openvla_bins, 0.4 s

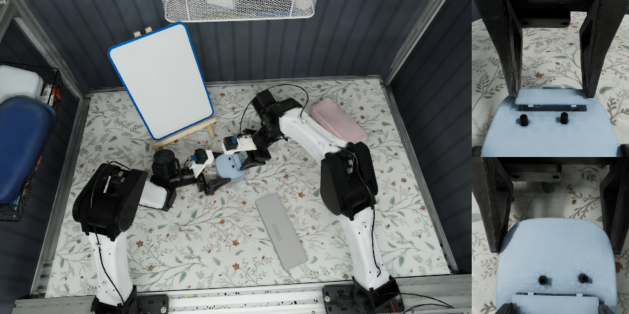R 14 8 870, -59 54 60, -33 -84 43, 54. L -44 34 879, 93 -21 29, 33 84 -44, 87. Camera 836, -2 -45 -89

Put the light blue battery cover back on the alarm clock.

128 128 128 127 131 128 145 128 128 128 128 128 128 222
